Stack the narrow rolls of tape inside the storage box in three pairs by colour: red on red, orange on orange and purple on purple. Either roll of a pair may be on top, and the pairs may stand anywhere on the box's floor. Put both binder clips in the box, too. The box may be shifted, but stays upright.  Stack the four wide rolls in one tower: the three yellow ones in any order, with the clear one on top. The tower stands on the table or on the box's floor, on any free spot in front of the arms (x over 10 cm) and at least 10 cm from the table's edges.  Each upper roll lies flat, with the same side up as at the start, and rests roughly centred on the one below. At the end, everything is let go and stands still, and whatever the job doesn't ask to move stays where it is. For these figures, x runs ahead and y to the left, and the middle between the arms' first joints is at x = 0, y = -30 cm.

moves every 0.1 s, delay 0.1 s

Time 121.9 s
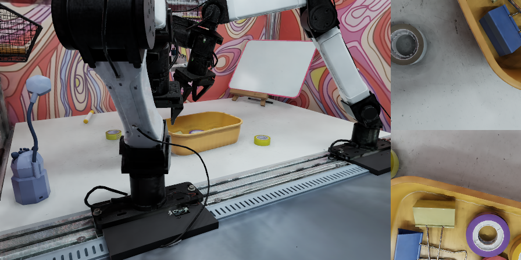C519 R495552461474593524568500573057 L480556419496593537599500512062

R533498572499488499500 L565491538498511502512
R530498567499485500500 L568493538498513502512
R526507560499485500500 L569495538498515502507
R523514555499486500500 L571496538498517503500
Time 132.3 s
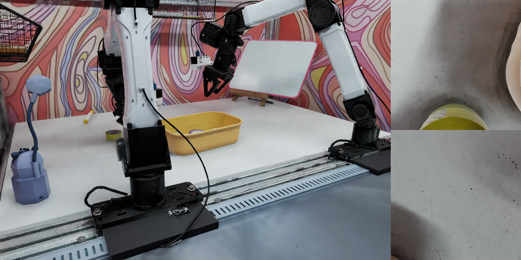C519 R512556502472594519554499584057 L461576454526590535581500441056

L499445504
L500426503503500500500
L502418500502497500500
L504420494499493500500
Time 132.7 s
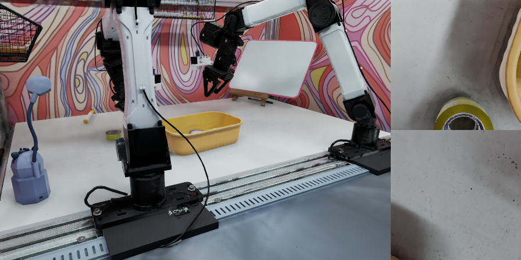C519 R512556502472594519554499584057 L460562456525590536581501441056

L505444493495488500518
L504464493492484500518
L500497500490476501510
L492517508489470502500
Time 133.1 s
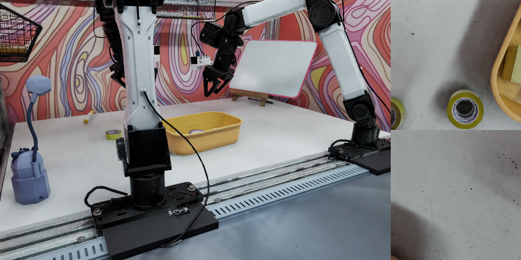C519 R512556502472594519554499584057 L461545457520591536586501449073

L474532513486456503500
L458541516483445504500
L444539513483439503500
L437529511485438503500
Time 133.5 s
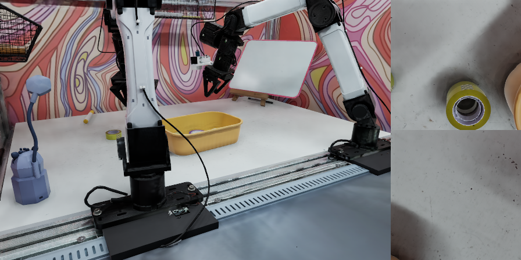C519 R512556502472594519554499584057 L456557459508597522599496485073

L442517506491449503500
L453509500493461502500
L474502497496477502500
L488498499498487501500
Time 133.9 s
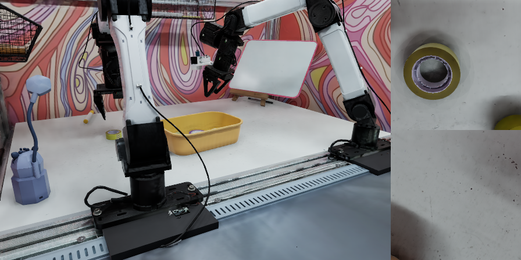C519 R512556502472594519554499584057 L440565461498599512595498532073

L495496499500493501500
L496496500500496501500
L496496501500497502500
L496496501500497502500
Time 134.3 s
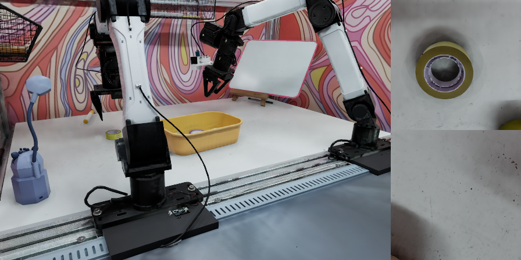C519 R512556502472594519554499584057 L439565460498599510592498538073

L496497501
L497498501
hold
hold
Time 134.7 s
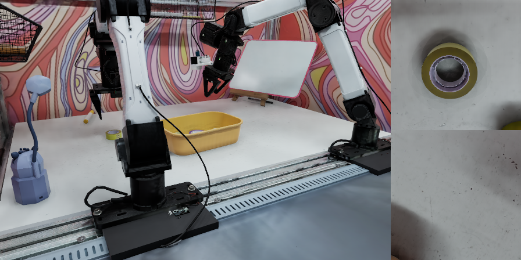C519 R512556502472594519554499584057 L438564461496599510592500540073

hold
hold
L492507514508501503500
L485514529516501506500
L485530526518501506500
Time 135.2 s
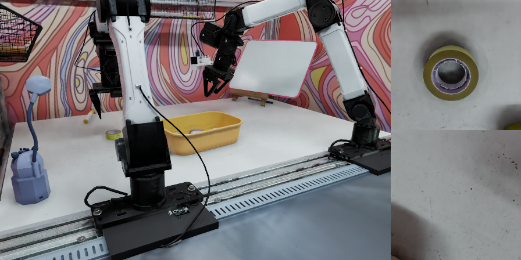C519 R512556502472594519554499584057 L437565462495599513591500540073

L488540519516501506500
L493537513513502505500
L495526513512502505500
L496517513511502504500
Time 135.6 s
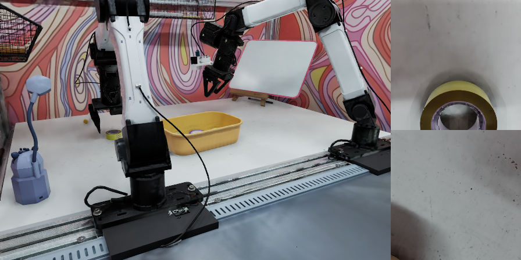C519 R512556502472594519554499584057 L435577464490597522591500542073

L498515510509502503500
L500515504506502502500
L503515499504502501500
L503512498502502500466
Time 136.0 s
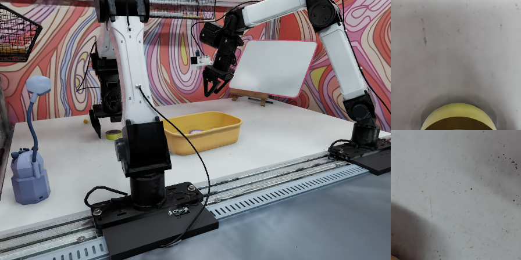C519 R512556502472594519554499584057 L434581465488595528591500542073

L503508499502502500466
L503509496500502499481
L504509496500502499491
L504509496500502499492
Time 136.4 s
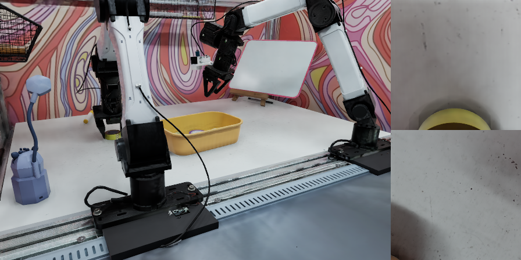C519 R512556502472594519554499584057 L434582466487595530591500542048

L504509496500502499492
L502488498
L501467501498502499490
L510452495496507498490
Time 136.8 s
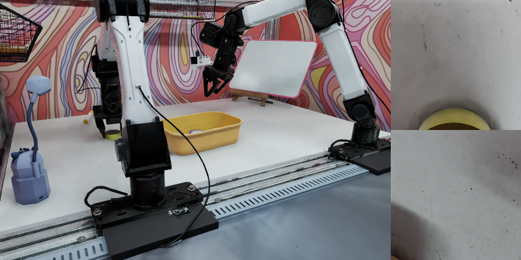C519 R512556502472594519554499584057 L434581466487595529591500542048

L518439491497513498490
L541442475495522496490
L559447463492530495490
L568459460491532494490
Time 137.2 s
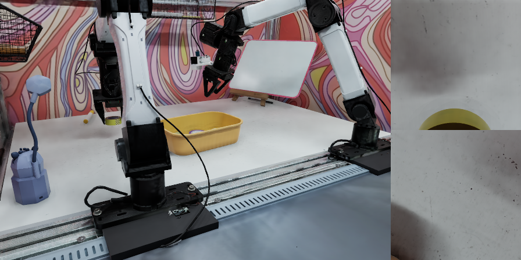C519 R512556502472594519554499584057 L438567462491596526595500533048

L570471457490532494490
L556485461491524495490
L542493466492517496490
L525495479496510497490
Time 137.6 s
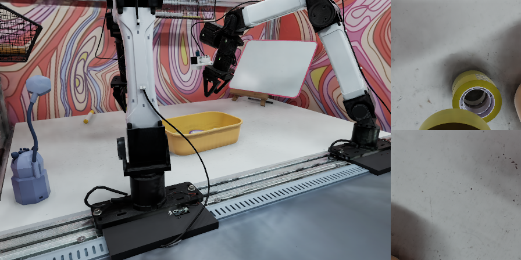C519 R512556502472594519554499584057 L457558453501598519600498505048

L514495488499506498490
L508494493501504498490
L506494495501504498490
L506493496502503498490
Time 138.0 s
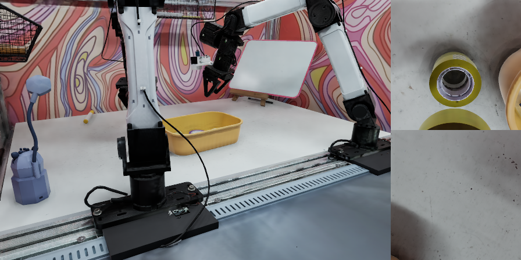C519 R512556502472594519554499584057 L460559450503599515600497501048

L506493496502503499490
L505494497
L503496498
hold
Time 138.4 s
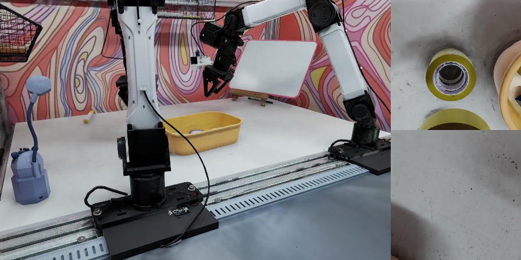C519 R512556502472594519554499584057 L461557449504599516600496499048

hold
hold
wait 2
L497507515507500501490
L495513530515500502490
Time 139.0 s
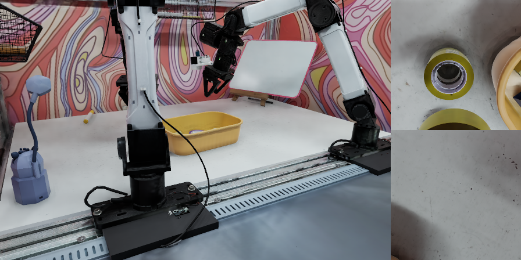C519 R512556502472594519554499584057 L462557449505598517600496498048

L495526529516500503490
L496533524516500503490
L496529518513499502490
L496520517512499502490
